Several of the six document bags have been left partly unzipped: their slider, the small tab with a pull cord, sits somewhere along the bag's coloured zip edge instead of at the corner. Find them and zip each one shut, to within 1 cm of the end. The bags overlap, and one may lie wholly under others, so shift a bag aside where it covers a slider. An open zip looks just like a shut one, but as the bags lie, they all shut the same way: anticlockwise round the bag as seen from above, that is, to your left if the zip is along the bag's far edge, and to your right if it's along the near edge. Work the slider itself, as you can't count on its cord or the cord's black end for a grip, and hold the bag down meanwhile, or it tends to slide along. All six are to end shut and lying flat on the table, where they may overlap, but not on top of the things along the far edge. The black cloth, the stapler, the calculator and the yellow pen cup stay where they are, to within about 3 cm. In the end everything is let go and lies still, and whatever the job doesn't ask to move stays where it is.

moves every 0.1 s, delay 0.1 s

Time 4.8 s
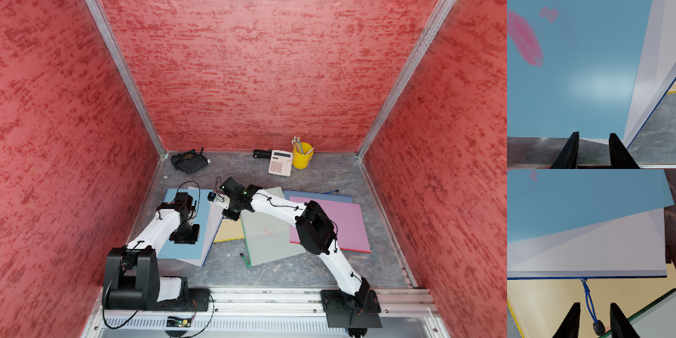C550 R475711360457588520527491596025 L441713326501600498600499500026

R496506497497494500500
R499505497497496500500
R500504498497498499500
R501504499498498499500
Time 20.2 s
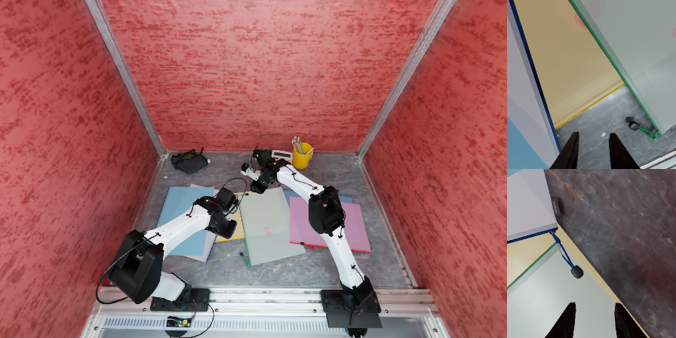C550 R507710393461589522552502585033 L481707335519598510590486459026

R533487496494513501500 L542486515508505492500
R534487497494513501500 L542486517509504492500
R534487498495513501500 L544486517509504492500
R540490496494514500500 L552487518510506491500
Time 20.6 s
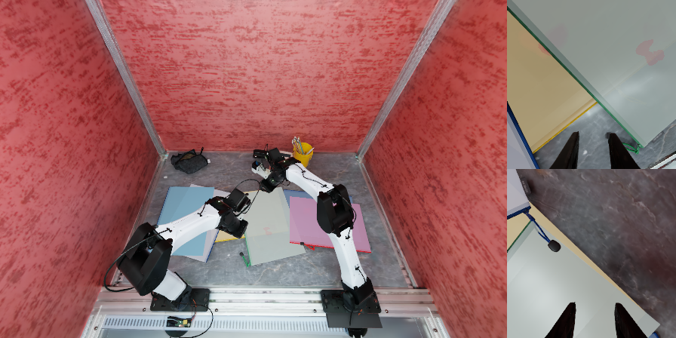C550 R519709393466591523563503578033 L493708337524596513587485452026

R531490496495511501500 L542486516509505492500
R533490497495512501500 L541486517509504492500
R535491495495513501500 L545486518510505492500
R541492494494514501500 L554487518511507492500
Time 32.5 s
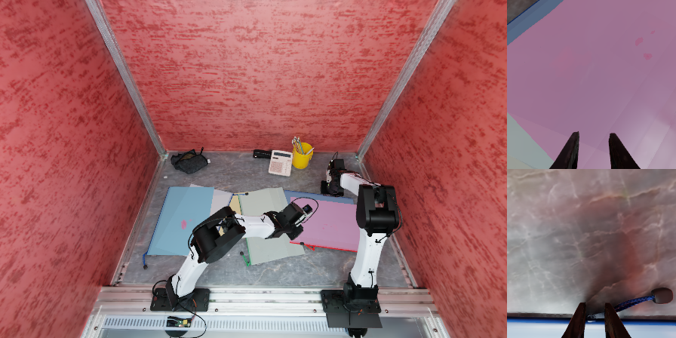C550 R597724396505595532599499488015 L556720350556575535554500416026

R500499504
R500500503
R500500503
R500497503 L497507498
R500494503 L495514496
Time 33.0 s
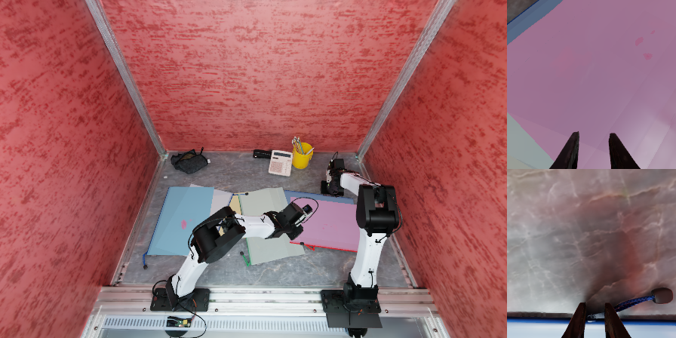C550 R597724396505595532599499487015 L556720350556575535553500416026

R499494503 L494513496
R497494503 L494513495
R494494504 L493513495498500504500
R491494504 L492513494497500505500
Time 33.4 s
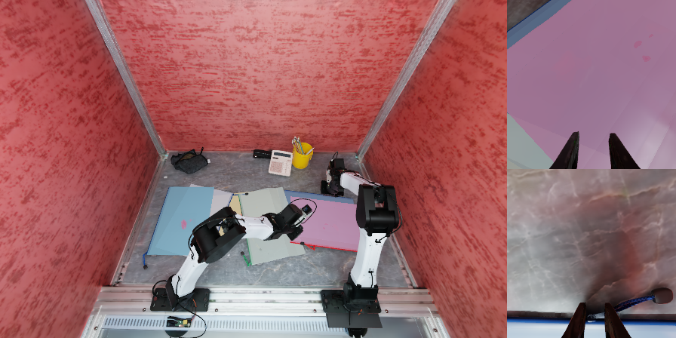C550 R597724396505595531599499487015 L556721350558572537553500416026

R486495504 L492513494497500505500
R481495505 L492513494497500505500
R475495506 L492513494497500505500
R470496505 L492513494497500505500
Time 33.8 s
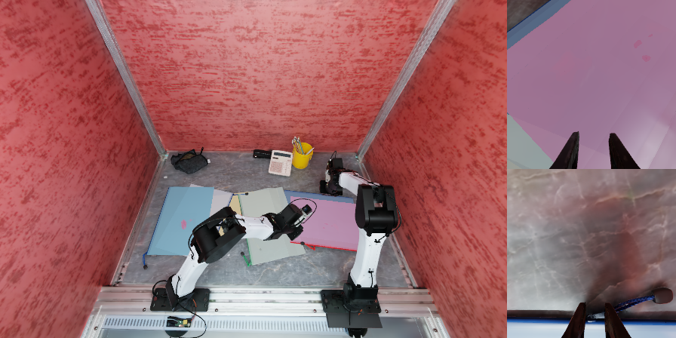C550 R596723396505595532599498488015 L556720350558572537554500416026

R464497505 L492514494497500505500
R460498504 L492513494497500505500
R457498503501503502490 L493513493497501504500
R459497503501503501490 L493513493497501505500
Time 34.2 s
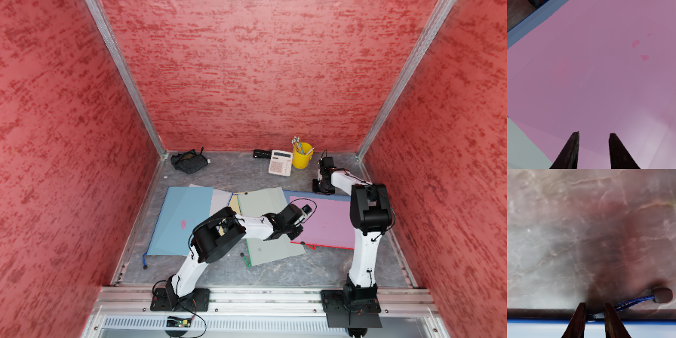C550 R586723398505595532600498490015 L556720351558572538554500416026

R462496503501503501490 L493512494497501504500
R463496504 L494512494497500504500
R463496504500503501490 L494512494497500504500
R461496504501504501490 L494512494497501504500
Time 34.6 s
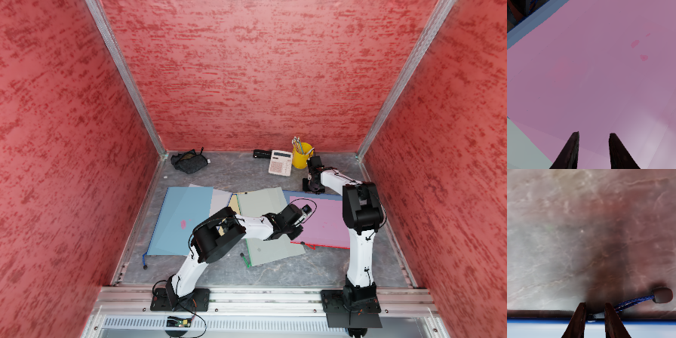C550 R574723399504595532600499491015 L556720351558572538554501416026

R461496504501504501490 L494512494497501504500
R462496504501504501490 L494512494497501504500
R463496504501504501490 L494512494497501504500
R463496505502504500490 L494512493496501504500
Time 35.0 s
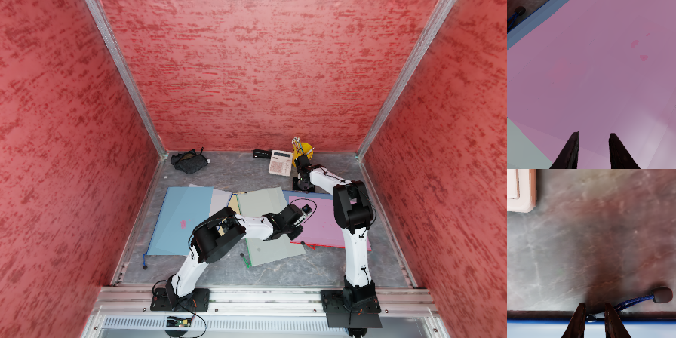C550 R563723400504595531600499492015 L556720351558572538554501416026

R474496504502504500490 L494512493496501504500
R476495504503505500490 L494512493496501504500
R479496504502505500490 L494511493497501504500
R479496504502505500490 L494511494497501504500
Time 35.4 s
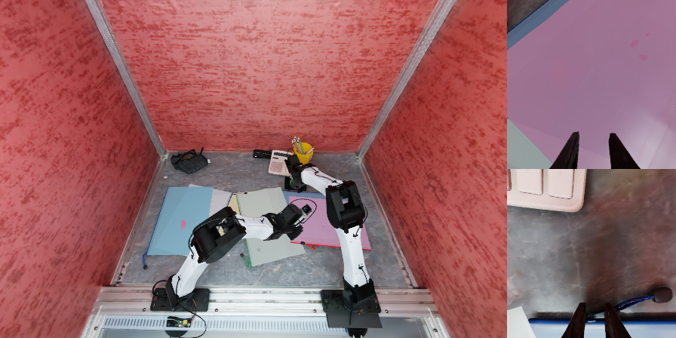C550 R554723401504595531600498492015 L556721351558572538554501416026

R485496504502505500490 L494511494497501504500
R488495504503505500490 L494511493497501504500
R488495504503505500490 L494511493497501503500
R488495504503505500490 L494511494497501503500
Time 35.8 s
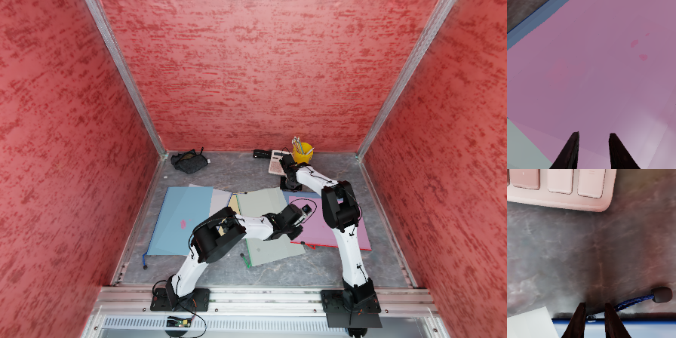C550 R549723401504595530600498492015 L556721351558572538554501416026

R488495504503505500490 L494511494497501504500
R490495504503505500490 L494511493496501504500
R490495504503505500490 L494511493496501504500
R491496505503505500490 L494511494496501504500
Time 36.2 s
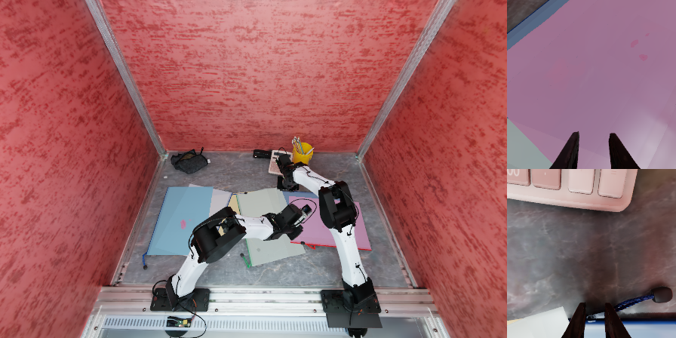C550 R546723401504595530600498492015 L556721351558572538554501416026

R493495504503505500490 L494511493497501504500
R496495504503505500490 L494511493497501504500
R498495504503505500490 L494511493496501504500
R498495504503504500490 L494511494496501504500
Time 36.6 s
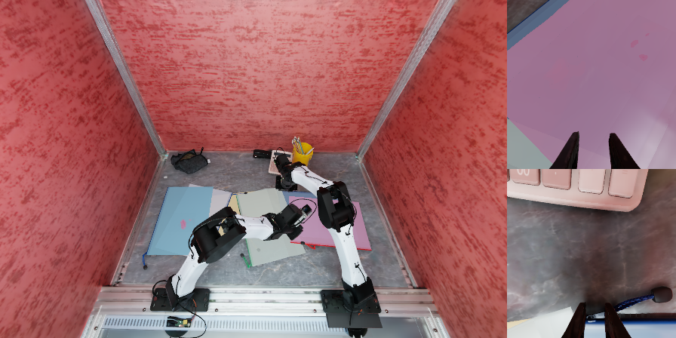C550 R544723401504595530600498492015 L556721351558572538554501416026

R498495504503504500490 L494511494496501504500
R498495504503504500490 L494511494497501504500
R498495504503504500490 L494511493497501504500
R498496504503504500490 L494511493496501504500
R498496504503504500490 L494511493496501504500
R499496504503503500490 L494511493496501504500
R500497504 L494511493497501504500
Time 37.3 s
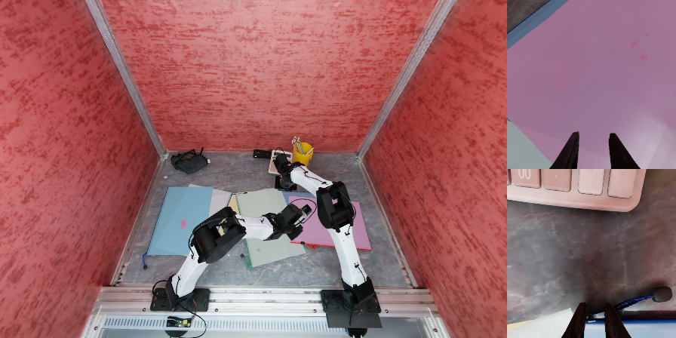C550 R544723402505595531599498489015 L556720351558572538554501416026

R501497503 L494511494497501504500
R500497503 L494511494497501504500
R500498503 L494511494497501504500
R500498503 L494511493496501504500
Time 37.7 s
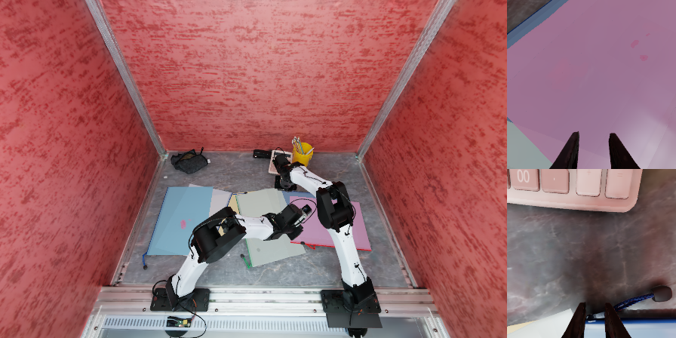C550 R544723402506595531599498488015 L556720351558572538554501416026

R500498503 L494511494496501504500
R500498503 L494511494496501504500
R500498503 L494511493496501504500
R500498503 L494511493496501504500
R500498503 L494511494497501504500
R500498503 L494512494497501504500
R500498502 L494511493497501504500
R500498502501499501515 L497503496496501504500
R500498502501499501515 L500495499496501504500
R500498502501499501513 L500484499497501504500
R500500496498498500500 L500472500
R502497494496498499500 L501461500
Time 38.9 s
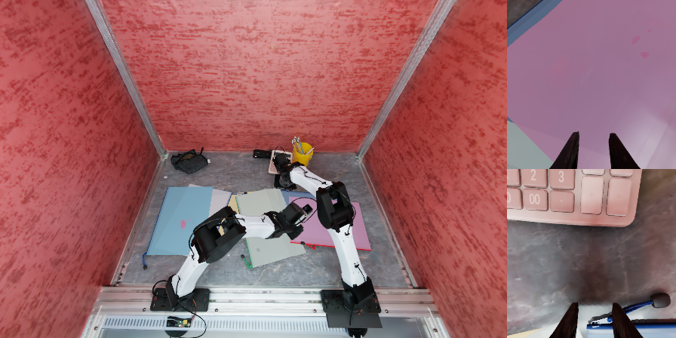C550 R543722404505593536599500486028 L556721350555576536554501416026

R502493495495498499500 L502450501
R503483497496498499500 L504450502502500496500
R501476500496498500500 L508452505503500493500
R511478487493497500500 L514452509505500489500
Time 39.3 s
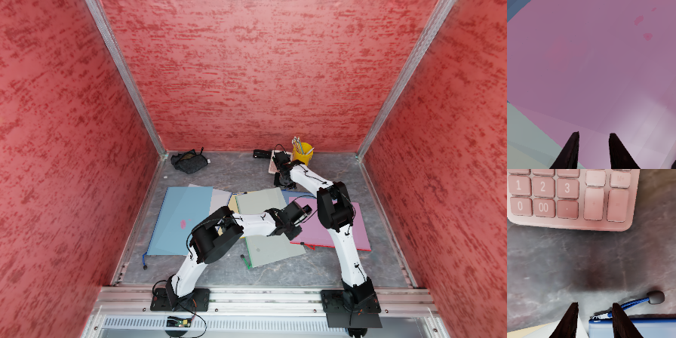C550 R543718405505593537599500486028 L552721348547583531554501416026

R523482474490498500500 L517451510507500488500
R532486463488498499500 L518451511507500487500
R537486460488498500500 L518451511507500487500
R536487462490497501500 L519452512507500487500
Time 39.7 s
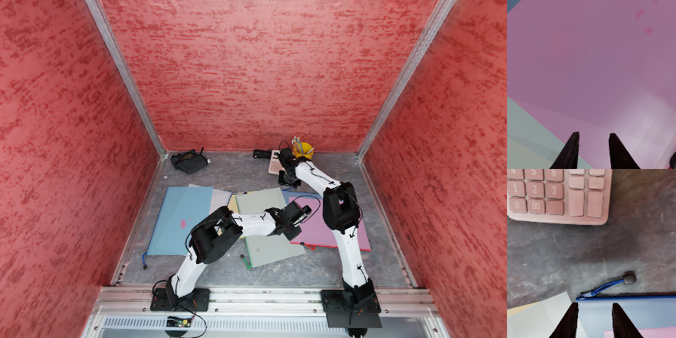C550 R549712401506594533599499485028 L551720347546584530554500416026

R535491462491496501500 L519455513508500487500
R523497472492496501500 L517464511507500489500
R522498473493496501500 L512479508505500492500
R523499471493496502500 L507493505502500496500
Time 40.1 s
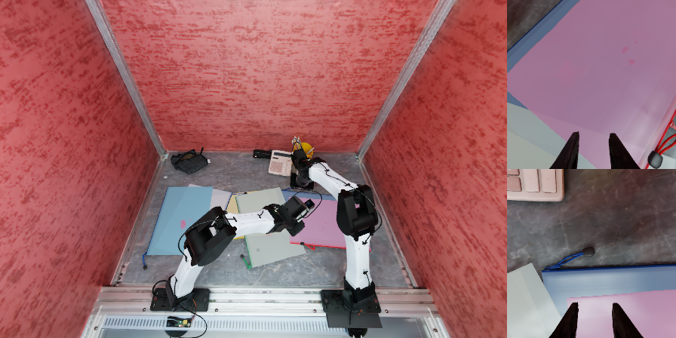C550 R560708392506596528599498484028 L555709349553578534554500416026

R530499463492496502500 L503501502
R523496474494496502500 L501503501
R520494475495496502500 L488504508500503501500
R519498471495496502500 L476506515500507501500
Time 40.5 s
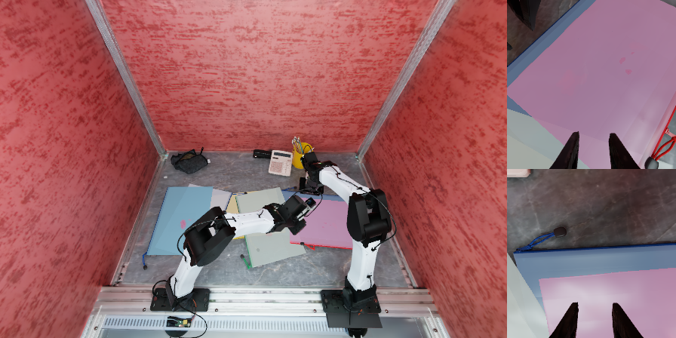C550 R569706385506597524599498484028 L556707350556575535553500415026

R525501460492496502500 L464507521499509502500
R520500470494497502500 L468507516499507503500
R517498471494496503500 L468503511500509502500
R513501465493496503500 L466502505500511502500
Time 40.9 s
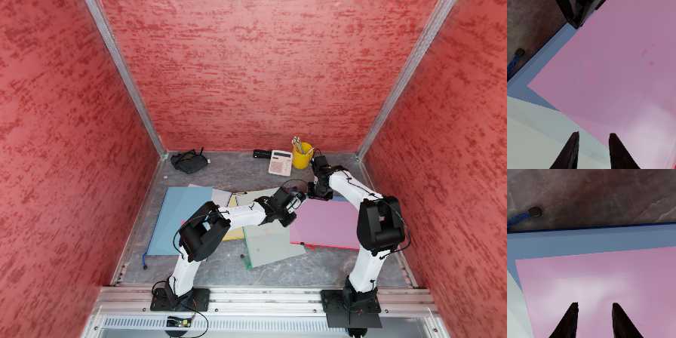C550 R576705377506597522599498484028 L547708358557576533551499414026

R516503455492496503500 L459503504499512502500
R513502465493497502500 L466503505499509502500
R507501463493496502500 L482504510499510502500
R502504458492496503500 L498507510498514502500
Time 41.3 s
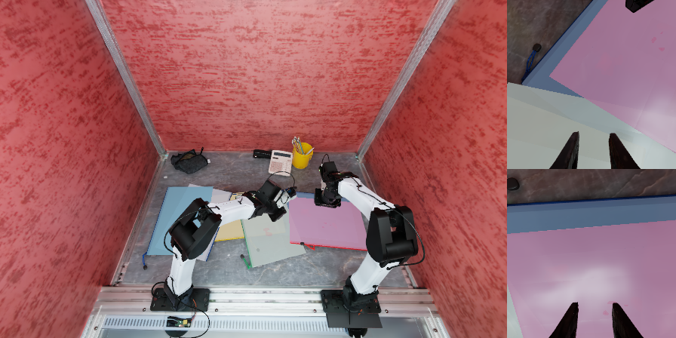C550 R581704368505598520599498484028 L538707363559575530545500411026

R501507447490496503500 L507509513498516503500
R495506446490497503500 L520516513497515503500
R489506448490497503500 L524526508495512505500
R484508447489498503500 L531530501493511506500
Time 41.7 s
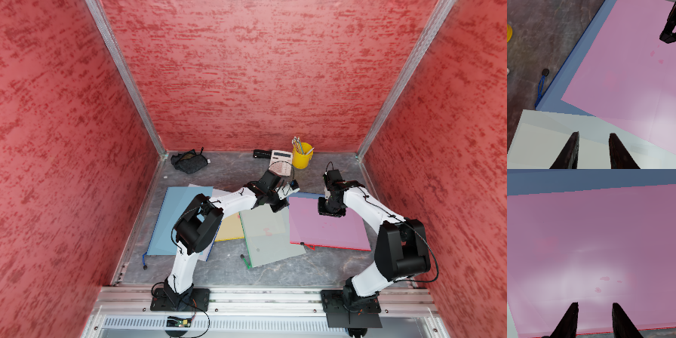C550 R583705355504598517599498485028 L543703371565572526534503406026

R485508457489498503500 L521529495493508506500
R483509458489500502500 L524529492494510506500
R481511457489501502500 L527532492494511505500
R478513452488500502500 L531534497495512505500
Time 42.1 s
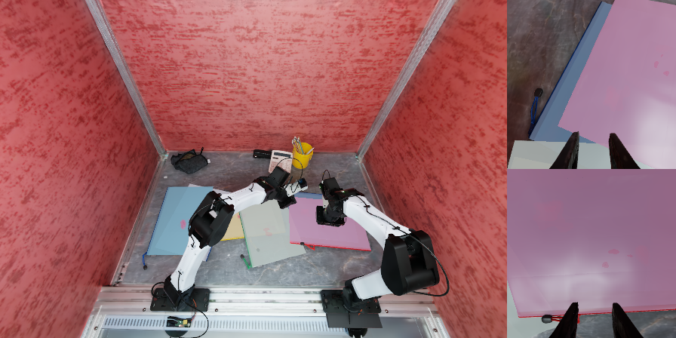C550 R578706345503599513599499487028 L553705374566572521527503404026

R484510459489501502500 L522536494494510505500
R489510465490502502500 L507533488493507506500
R492512468490502501500 L498528486493505506500
R492513468489501501500 L496523487494503506500
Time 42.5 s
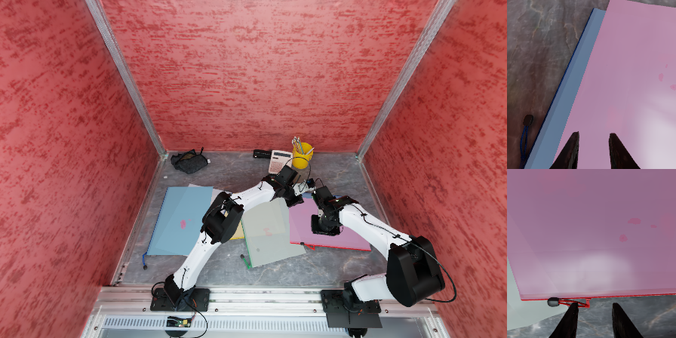C550 R573708336502600509599499488028 L561709376567572516521503402026

R493512471490501501500 L497521489495503505500
R494510474491501501500 L497521490495503504500
R495509477492501501500 L498521490495503504500
R495507479492501502500 L498520491495502504500
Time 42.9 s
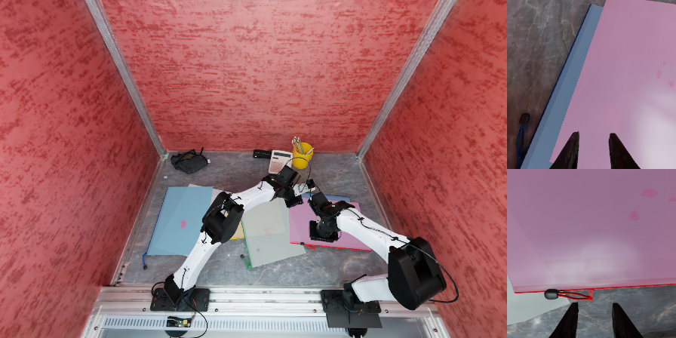C550 R571711331502600505599498487028 L560710376566573515520502402026

R496507480492500502500 L498516493496501503500
R496507480492500501500 L499508495
R496507480492499501500
R497506482493499501500
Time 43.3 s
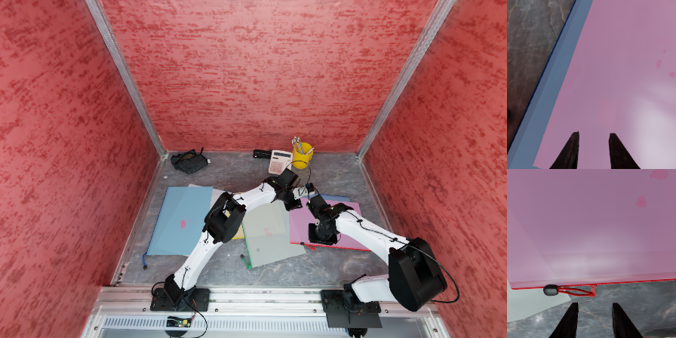C550 R570712329502600503599499486028 L560714373564576511518498402026

R498504485493500501500 L500498500
R499503487494500501500
R499503487494500501500
R499503487494499501500
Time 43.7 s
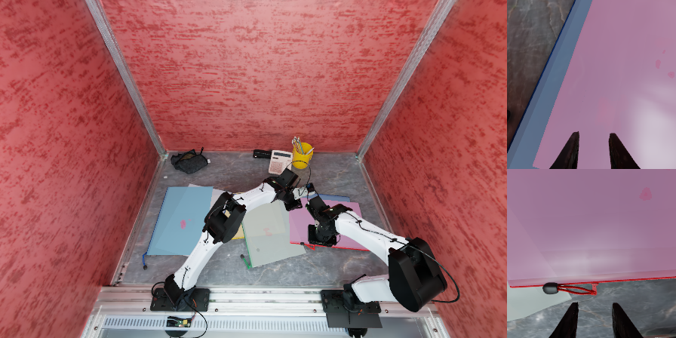C550 R570713328502600502599499485028 L560714373564576510518498402026

R499503487494499501500
R500502488494499500500
R500502491496499500500
R501501493497499499500
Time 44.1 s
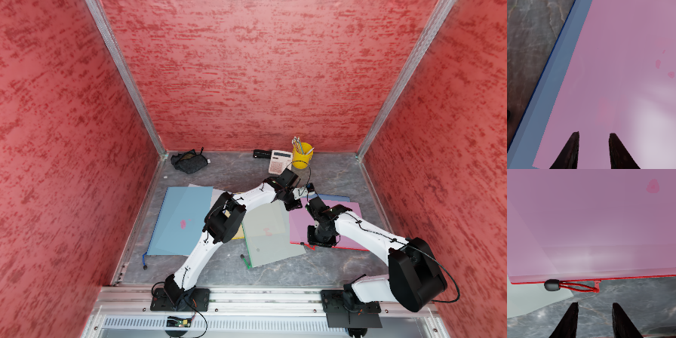C550 R569713326500600500599500486028 L560715373564576510518498402026

R502501496 L500498501
R502501498 L500497501
L501496501
L500497501
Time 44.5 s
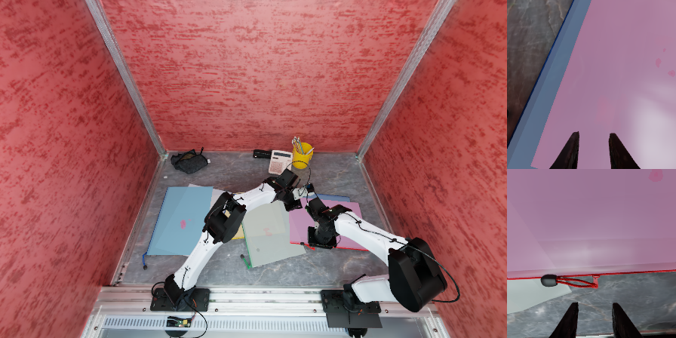C550 R569713325500600498599499486028 L560715373564576510518498402026

L500497501
L500497501
L500497501
L500496501
R501509501500498500500 L500503501
R501516502500497500500 L500509501
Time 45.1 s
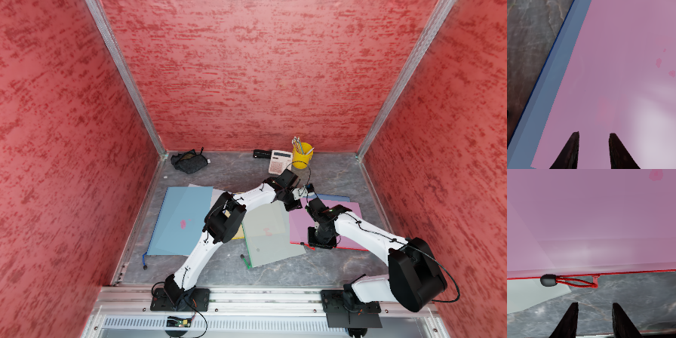C550 R569713325501600498599499486028 L560715373564576510518498402026

R501517503500496500500 L500511501
R499516506501497501500 L500511501
R497513508503498501500 L500510501
R497512508503499502500 L500510501
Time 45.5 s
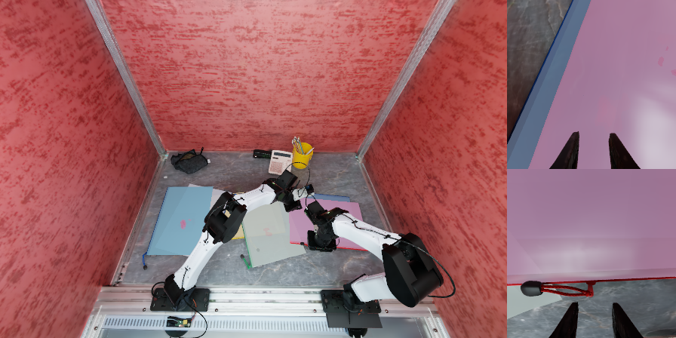C550 R570719323502600495599497489028 L560716373565575511518499402026

R498509507 L499511500
R498508507 L499511500
R497508507 L498514500
R498507506 L498514499
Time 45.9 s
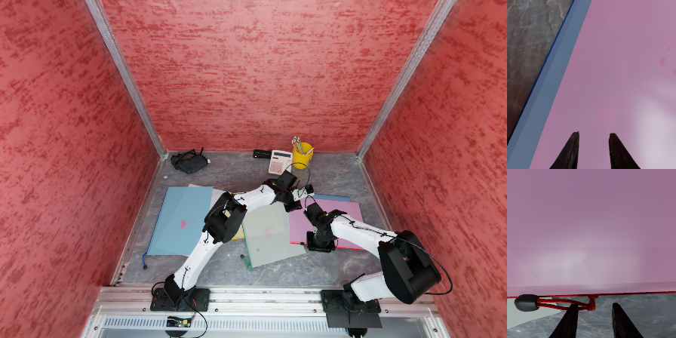C550 R570721324502600497599498490028 L560717373565575511518499402026

R498505505 L498515499
R498502505 L499516500
R498501504 L499515500
R499501504 L499513500
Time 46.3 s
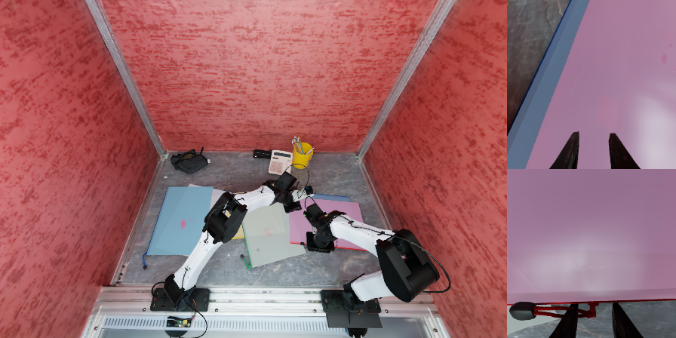C550 R570723324502600497599498490028 L560718373565575512518499402026

R499501504 L498514499
R499501503 L498514499
R499501502 L498514499
L498513499
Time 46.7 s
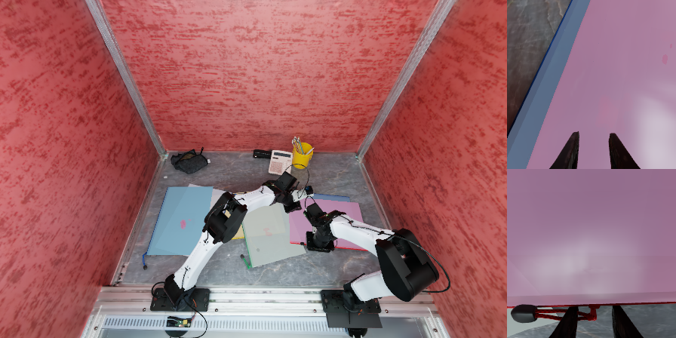C550 R570723325501600497599499490028 L560718373566575512518500402026

L498513499
L498513499
L498512499
L498509499
